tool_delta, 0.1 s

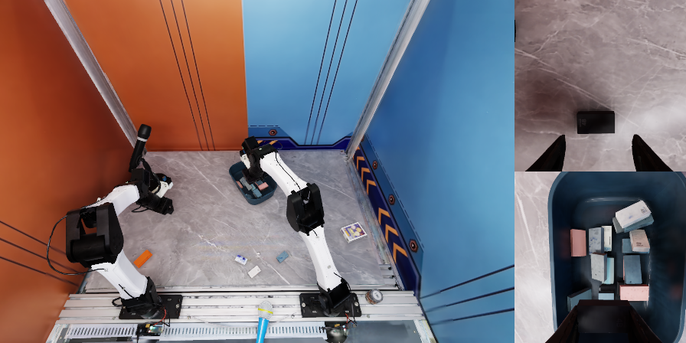R -24 764 601, -18 94 29, 85 0 53, 43. L -411 825 495, 12 94 31, 94 0 -35, 63. Camera 874, 0 76 64, 100 1 0

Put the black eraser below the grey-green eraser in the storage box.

R502504513501500500488 L500500500500500500501
